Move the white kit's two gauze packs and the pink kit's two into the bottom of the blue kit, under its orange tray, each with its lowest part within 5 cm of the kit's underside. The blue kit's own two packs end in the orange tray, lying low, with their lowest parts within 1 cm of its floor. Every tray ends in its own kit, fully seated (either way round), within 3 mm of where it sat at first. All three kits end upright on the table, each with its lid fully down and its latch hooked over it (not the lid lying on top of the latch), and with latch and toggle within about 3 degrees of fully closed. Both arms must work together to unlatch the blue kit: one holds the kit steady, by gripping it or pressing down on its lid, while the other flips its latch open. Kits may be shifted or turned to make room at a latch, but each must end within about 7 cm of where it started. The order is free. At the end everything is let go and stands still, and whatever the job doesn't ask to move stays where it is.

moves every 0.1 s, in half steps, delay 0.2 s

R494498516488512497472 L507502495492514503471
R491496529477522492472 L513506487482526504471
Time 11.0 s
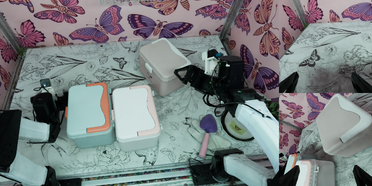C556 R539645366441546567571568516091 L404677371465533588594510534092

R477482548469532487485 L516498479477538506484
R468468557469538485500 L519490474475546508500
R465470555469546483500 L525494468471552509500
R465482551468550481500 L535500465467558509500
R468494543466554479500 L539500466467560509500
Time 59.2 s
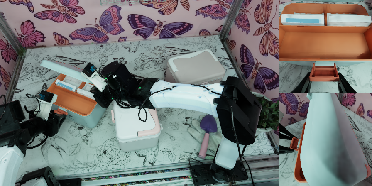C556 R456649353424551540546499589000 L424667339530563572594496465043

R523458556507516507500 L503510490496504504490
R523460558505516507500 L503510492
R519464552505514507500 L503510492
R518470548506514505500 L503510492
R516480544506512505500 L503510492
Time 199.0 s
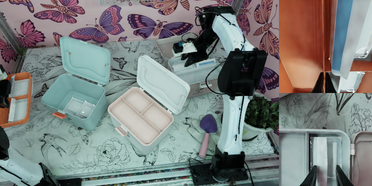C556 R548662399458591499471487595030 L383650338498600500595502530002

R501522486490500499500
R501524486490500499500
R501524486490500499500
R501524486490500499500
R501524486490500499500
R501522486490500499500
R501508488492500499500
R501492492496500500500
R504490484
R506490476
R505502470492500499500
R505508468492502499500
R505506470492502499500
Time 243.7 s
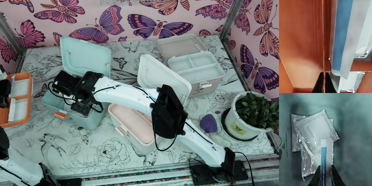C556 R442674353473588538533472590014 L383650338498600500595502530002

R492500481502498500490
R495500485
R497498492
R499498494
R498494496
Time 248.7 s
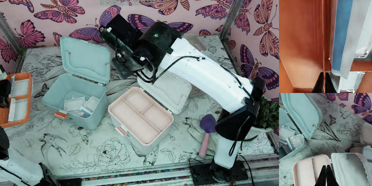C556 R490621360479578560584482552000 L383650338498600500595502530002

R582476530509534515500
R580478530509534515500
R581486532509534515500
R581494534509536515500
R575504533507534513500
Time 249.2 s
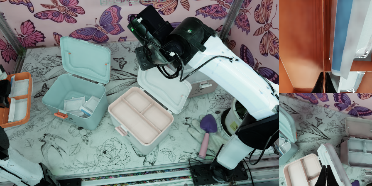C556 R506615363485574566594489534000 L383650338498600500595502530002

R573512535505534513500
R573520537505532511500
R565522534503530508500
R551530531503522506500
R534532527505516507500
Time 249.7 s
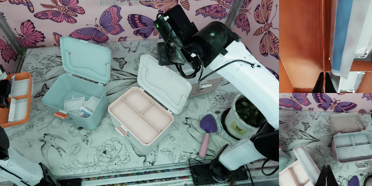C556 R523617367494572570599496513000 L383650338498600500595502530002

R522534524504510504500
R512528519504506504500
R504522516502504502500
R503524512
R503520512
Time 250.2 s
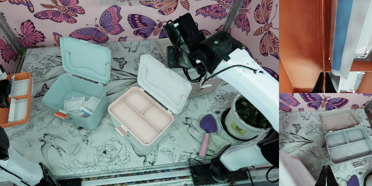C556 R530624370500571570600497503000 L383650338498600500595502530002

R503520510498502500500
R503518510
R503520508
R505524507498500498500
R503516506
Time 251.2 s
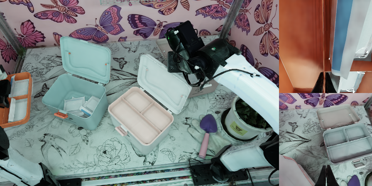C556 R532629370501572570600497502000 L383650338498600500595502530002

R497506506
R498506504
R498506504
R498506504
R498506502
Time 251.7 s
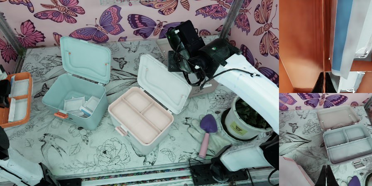C556 R532629370501571570600497502000 L383650338498600500595502530002

R498506502
R498504502
hold
hold
hold
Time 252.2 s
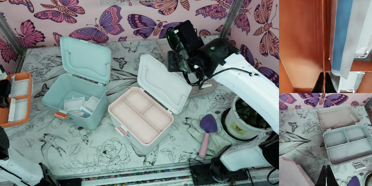C556 R532630371501572570600496502000 L383650338498600500595502530002

hold
R491500485500504500500 L517502508500482500499
R485502468500508500500 L535502515500466502499
R480502456498512500500 L556504523500452502499
R481502450498514498500 L572506527500446502499
R472500439496514498500 L578506528500438504499
R461498428494512497500 L576504529501432506499
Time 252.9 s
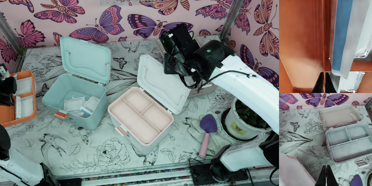C556 R528629368502571571600497501000 L389651341498600499591502541002

R451502423492510497500 L570502527501434506499
R451504427494508499500 L562502524501438506499
R460504438496510500500 L548502519501444506499
R461510442500510500500 L546504520499446506499
R459514444502510500500 L548504525499448506499
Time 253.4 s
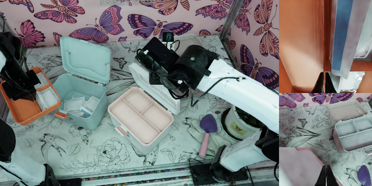C556 R516628356501571570600498500000 L404651346497600498574504568002

R463516448502508500500 L544506526499452506499
R463522450502508500500 L546506526499452508499
R464526452504508502500 L548504527499450508499
R466526457506508503500 L544502526499454508499
R466532457506506501500 L546506526499458510499
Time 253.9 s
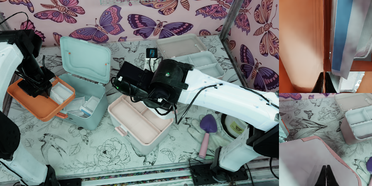C556 R504633344500573569600499501000 L414652350496600497553505584002

R468542457506506499500 L546508522497460512499
R472544461506506497500 L544510520497466512499
R471550465506506497500 L553520515495476514499
R473552469506506499500 L557532509492486517499
R484536480506506499500 L542528506493492515499
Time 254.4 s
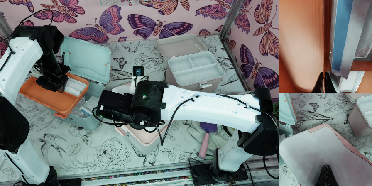C556 R495641335498573568600500502000 L425653356493600497535505593002

R488540481506504497500 L522536498491494513499
R490546479507502495500 L503542494491494513499
R494548481507502493500 L495536493491494511499
R497544486507502493500 L493530493491496511499
R503528494508502497500 L494518497495498510499
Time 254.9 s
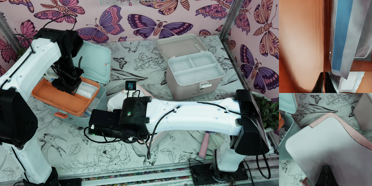C556 R490651330499574568600499502000 L433659356489599492532511594002

R508518501508502497500 L494512495495500508499
R512520499504502496500 L502512496495498508499
R514528497501502494500 L510510499493498507499
R516528496499502492500 L518510502493498507499
R517528494497502490500 L522506506495498506499
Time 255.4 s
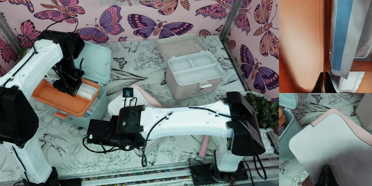C556 R488655329499570571600499502000 L434661357488599491531512594002

R520508484495504485500 L523502508
R521490474494506481500 L523500508496500504499
R503474468495504485500 L516500504
R491460467497500492500 L508500499
R494460477 L504500498
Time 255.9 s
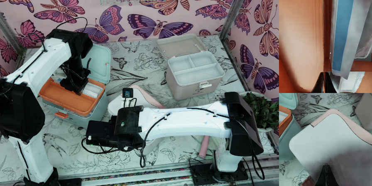C556 R488655328500570571600498501000 L438662359486599491531513594002

R507474487 L508506505505500494499
R517490494501502492500 L511514513511502485499
R519500494501502490500 L509520511514502481499
R515498493501502492500 L509516509518502478499
R515498493501502492500 L503508506516502481499
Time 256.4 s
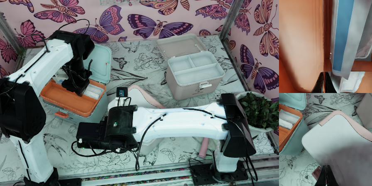C556 R484650325499571570600500502000 L439664359487599490531513594002

R515498495501500492500 L500508504511502485499
R511498495503500494500 L498506502509502489499
R508496499 L496506500505502492499
R504496500 L492508497
R502496502 L490508495
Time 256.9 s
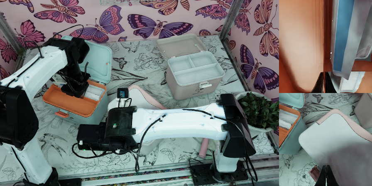C556 R486650324501572570600497501000 L439667359496600497531504595002

R500496504 L490508495
R498496504 L492506495
R498496504 L492506495
R498496504 L493504493
R500496502 L492504495
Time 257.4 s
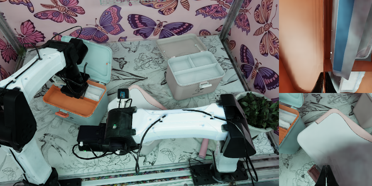C556 R486650324502572570600496501000 L439668359497600499531502595002

R498496502 L492506495
L493504493
L495504493
L495504493
L497504494
L497504494
L497502494
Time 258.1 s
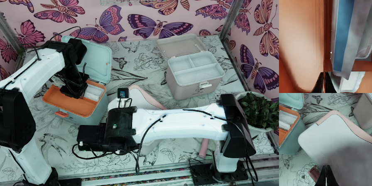C556 R486650324502571571600496501000 L438668359498600499532501595002

L497502494
R477478508498484502500 L499504494
R454456518498468504500 L499502494
R452450544499454506500 L499502494
R462454565499444508500 L499502494
R478464582497442508500 L499502494
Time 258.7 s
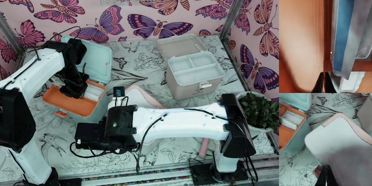C556 R482647325496571571600497509000 L438668359498600499532501595002

R476468584497436510500 L499502494
R465476551497448510500 L499502494
R459482546499444510500 L499502494
R459484550501438512500 L499502494
R470486543499448512500 L499502494
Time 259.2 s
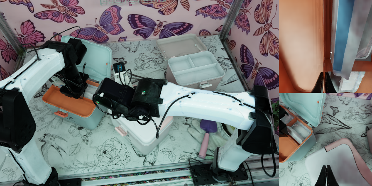C556 R483642342478571567594498533000 L438668359498600499532501595002

R478474558503448514500 L499502494
R474468558504444516500 L499502494
R476472546505446515500 L499502494
R483472557507446515500 L498502496
R483472557509440513500 L499502494
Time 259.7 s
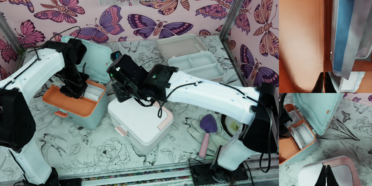C556 R482643355462572558584500555000 L438668359498600499532501595002

R480474546509446513500 L499502494
R475476556509442513500 L498502496
R466474563511438513500 L499502494
R463470549509444515500 L498502496
R467468555513452515500 L498502496
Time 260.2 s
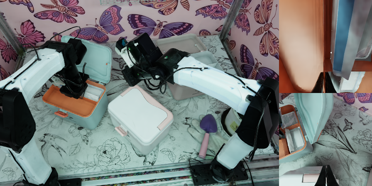C556 R486643369450572548569500572000 L438668359498600499532501595002

R467466555512454517500 L498502496
R466464557512458517500 L498502496
R466480563511466515500 L498502496
R464492565511472515500 L498502496
R447510545507476513500 L498502496
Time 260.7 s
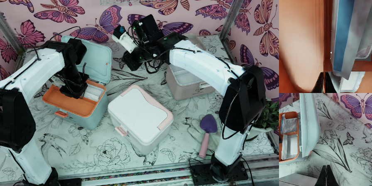C556 R483641384439568541554498584000 L438668359498600499533501595002

R439522530505480511500 L499502494
R438522516503484510500 L498502496
R437516512503486510500 L498502496
R442488493505486513500 L498502496
R450462479507488515500 L498502496
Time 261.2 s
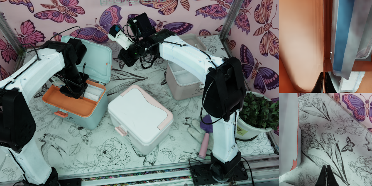C556 R477649393437569536549499587000 L438668359498600499533501595002

R463446470507492515500 L498502496
R467436469507494515500 L498502496
R469428463509494515500 L498502496
R468418455508492517500 L500502496
R468420459508490519500 L500502496
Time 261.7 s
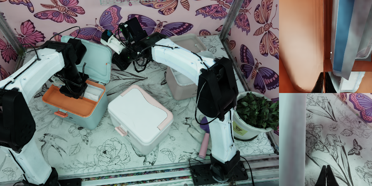C556 R471651390437570534547499588000 L438668359498600499532501595002

R469424465508488519500 L502502496
R472432473508488521500 L502502496
R476436480508488521500 L504502498
R476436480508488521500 L504502498
R476436480508488521500 L504502498
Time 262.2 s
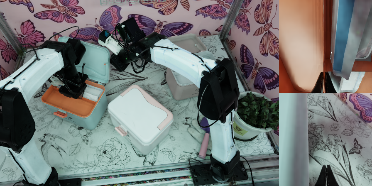C556 R470649387439571536548497588000 L437668359498600499532502595002

R476440482506488519500 L504502498
R477454484504490516500 L504502498
R481476490503492512500 L504502498
R486490497501494508500 L504502498
R494502501 L504502498
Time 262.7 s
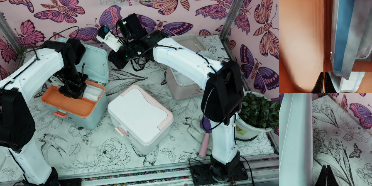C556 R469642385433565536545498589000 L437668358498600499531502595002

R500510500 L504502498
R504514502 L504502498
R506516503497502494500 L504502498
R508518501497502494500
R508516501497502494500
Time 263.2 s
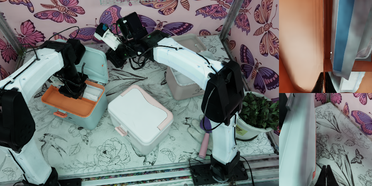C556 R466639384429561535543498590000 L437668358498600499531502595002

R506516501497502494500
R506516501497502494500
R506516501497502494500
R506514503498502496500
R506510505
R503508506
R503508506
R503508506
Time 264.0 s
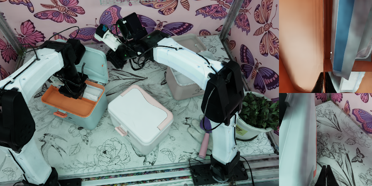C556 R467640384430563534542499591000 L437668358498600499531502595002

R503508506
R504508504
R502508504
R502508504
R502504504
R502504502
R525496494498500496500 L500502500498500500519
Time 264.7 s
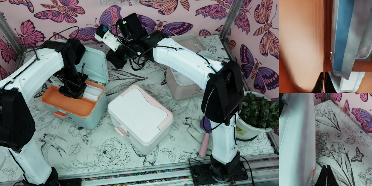C556 R467640384430563534543499590000 L437668358498600499531502595002

R548488486497500492500 L500502500498500500519
R569468489501504490540 L499486492502500498514
R587442494509510491540 L498460496515502495500
R590418501515512493540 L495450485515502493500
R577430511521516488540 L495422493521508494480
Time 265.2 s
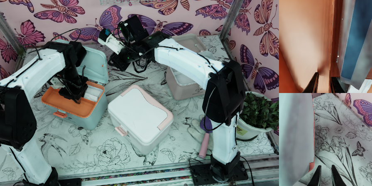C556 R472644383434568533544499590028 L437670356496600493531508595020

R560458522520518480538 L495392508527512495480
R546484524518518478518 L496386518531514495493
R547492537519522472500 L498380540541524496500
R548492547523526468500 L497382552546536498500
R549494555526530464500 L496382564550544503500
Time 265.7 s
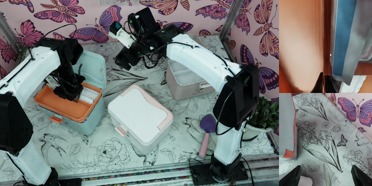C556 R483637386445570545552487584085 L436662352496600492537508593002

R549500557526532462500 L493384570552550505499
R547504555524532460500 L494386568552552507499
R545502553524532458500 L496390566550554507499
R545500553526532458500 L500392568552554507499
R547500551526532458500 L503392575554556507499
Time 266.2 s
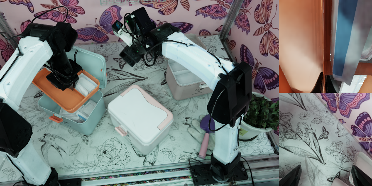C556 R491640396470573562561464571085 L436648357495600505559498580002

R549500551526532458500 L505396577553556509499
R549498553526532458500 L508394581553556509499
R547496553528532458500 L510394583556556507499
R547496551528532458500 L514388590560556506499
R545494551528532458500 L517376598568556502499
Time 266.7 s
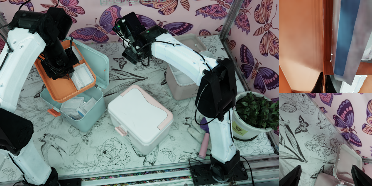C556 R498645405501568574560441554085 L436637361495599516582495557002

R543490552530532461500 L521374598570556503499
R541486554532532461500 L525388599564556504499
R545486553532532461500 L529398601560556504499
R547484555532534459500 L532404606560556504499
R549482555532534459500 L534406606560556502499
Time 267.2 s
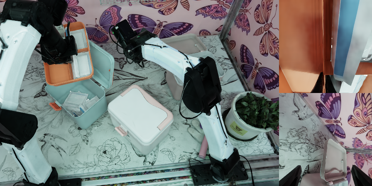C556 R504652415530554579549420536085 L439627370499594533596492525002

R551482553532536459500 L538414610560556502499
R558486550532538459500 L539418616562558502499
R560502542528540464500 L537436620558554502499
R559518534523540468500 L535446622556550501499
R546536526520534480500 L527460613548538499499
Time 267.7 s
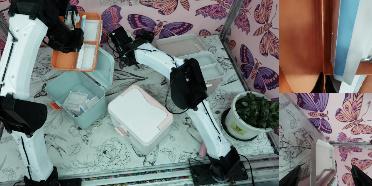C556 R510657424554532578531406517085 L445625382508591541599495491002

R534550519517528488500 L520470604540530498499
R525530510515520493500 L512456584539518496499
R522526504510516497500 L509458573535512493499
R524526500506512497500 L506464563531506493499
R520512500508510497500 L504454559533504491499
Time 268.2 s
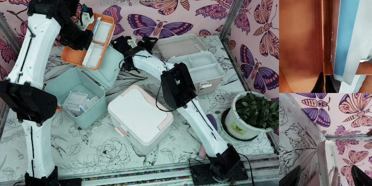C556 R515670430567520571522403507085 L449635393514591540596498471002

R518504500506508497500 L505446557535502491499
R512494499506508497500 L496434540539502490499
R510488499506506497500 L490428523541502490499
R508486499506506497500 L482422504541502490499
R508478497508506499500 L478404496545502490499
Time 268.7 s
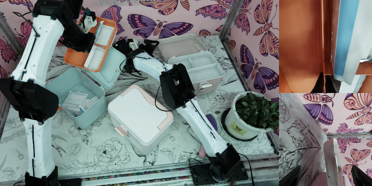C556 R517675430570520569522403506085 L450640393515592536595497468002

R504476496508504499500 L473390489551500491499
R502478498506502501500 L469382483555500489499
R500482500 L476380500557500489499
R500486500 L476392500557502489499
R500486500 L476410496555502489499
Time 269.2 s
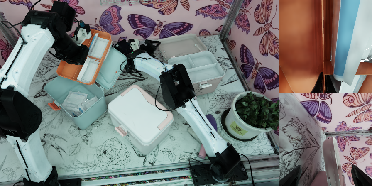C556 R518674430572517568520402504085 L444642380514594532595496468002

R498486500 L477424490549502491499
R500488500 L477428490549502491499
R500488500 L480430494553504489499
R500488500 L482440496551504489499
R498490500 L482446496551502489499
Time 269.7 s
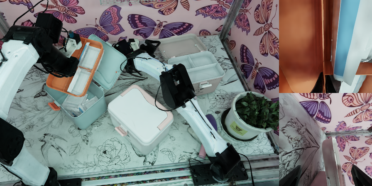C556 R518674430572517568520402503085 L438643366514593534595497468002

R498492500 L484452502551502491499
R498496500 L484456504551502491499
L483464510551502491499
L485470515553502491499
L486480517549502493499
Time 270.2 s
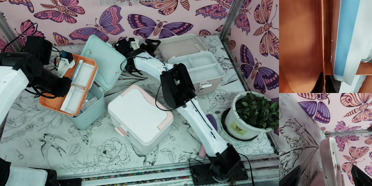C556 R518673430572517568521402502085 L433651352515593534595496469002

L488486521549502493499
L494464542549502493499
L497458552549502493499
L499462554545502496499
L499470556543502496499
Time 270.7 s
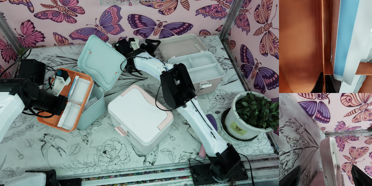C556 R518673430572517568520402503085 L429660343516592536595495470002

L499476556538502498499
L499484554532502497499
L499492552530502499499
L499488552528502501499
L497488552528502501499
